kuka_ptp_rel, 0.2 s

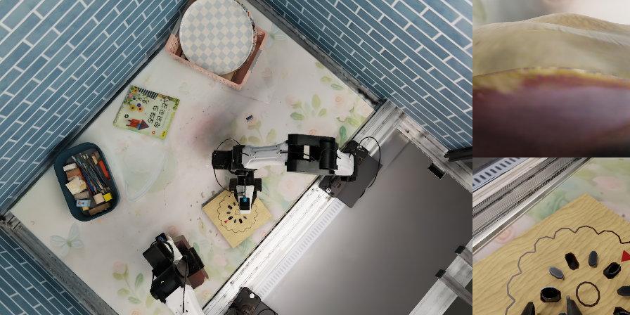R joints 34 119 67 -48 -58 -97, 190 -7 40, -53 66 -53, 79 60 -5, 24. L joints -12 86 60 -65 0 7, 238 251 98, -2 1 -100, -34 -94 0, 74. Camera 239 -26 1283, 6 -7 -100, -80 -60 0

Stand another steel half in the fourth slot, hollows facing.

R: PTP_REL {A1 -0.14, A2 -0.50, A3 -0.06, A4 0.01, A5 -0.01, A6 -0.02}
R: GRIP(23.4)
L: GRIP(34.0)
